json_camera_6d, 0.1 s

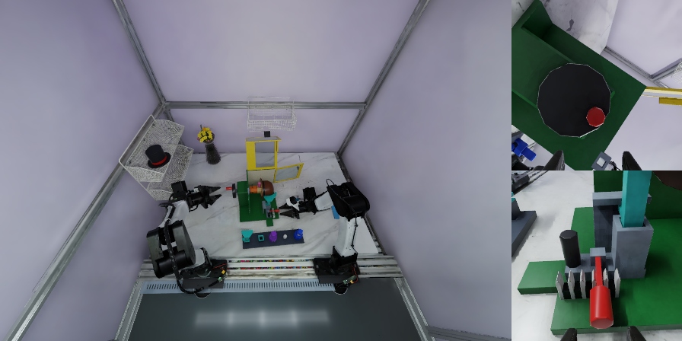R 147 229 934, -96 22 15, -7 -76 64, 29. L -190 108 838, 79 -22 58, -6 -96 -28, 37. Camera 892, 1 -62 -78
{"right": {"position": [0.147, 0.229, 0.934], "rotation": [-0.256, -0.608, -0.751, -0.068, -0.764, 0.642], "gripper": 0.029}, "left": {"position": [-0.190, 0.108, 0.838], "rotation": [-0.617, -0.189, 0.764, -0.057, -0.957, -0.283], "gripper": 0.037}}

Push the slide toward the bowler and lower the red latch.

{"right": {"position": [0.163, 0.212, 0.909], "rotation": [-0.289, -0.573, -0.767, -0.102, -0.778, 0.620], "gripper": 0.030}, "left": {"position": [-0.189, 0.108, 0.838], "rotation": [-0.616, -0.188, 0.765, -0.057, -0.958, -0.282], "gripper": 0.038}}
